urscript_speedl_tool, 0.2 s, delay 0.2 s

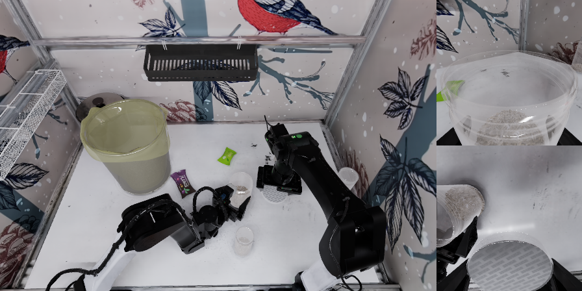R 176 710 413, -3 100 7, 99 4 -16, 84. L 68 810 461, 63 3 78, 78 0 -63, 81. Camera 873, 0 76 65, 100 1 0

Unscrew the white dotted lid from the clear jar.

speedl(in_tool([0.000, 0.000, 0.000, 0.00, 0.00, 0.00]), a=5) # right
rq_move(73) # right
speedl(in_tool([0.264, -0.064, 0.000, -0.33, -0.14, -0.61]), a=5) # left
rq_move(71) # left
